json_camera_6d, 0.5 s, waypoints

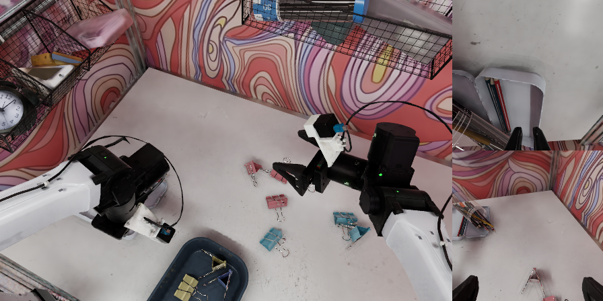R 137 0 596, -75 -32 57, 61 -67 43, 94. L -228 156 644, -24 47 85, -39 75 -53, 9. Camera 722, 0 -53 -85
{"right": {"position": [0.137, 0.000, 0.596], "rotation": [-0.246, -0.676, -0.695, 0.608, -0.666, 0.432], "gripper": 0.094}, "left": {"position": [-0.228, 0.156, 0.644], "rotation": [0.889, 0.457, -0.002, -0.389, 0.754, -0.530], "gripper": 0.009}}

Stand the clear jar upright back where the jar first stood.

{"right": {"position": [0.137, 0.000, 0.596], "rotation": [-0.245, -0.677, -0.694, 0.608, -0.665, 0.433], "gripper": 0.094}, "left": {"position": [-0.230, 0.132, 0.616], "rotation": [0.899, 0.438, 0.015, -0.363, 0.761, -0.538], "gripper": 0.051}}
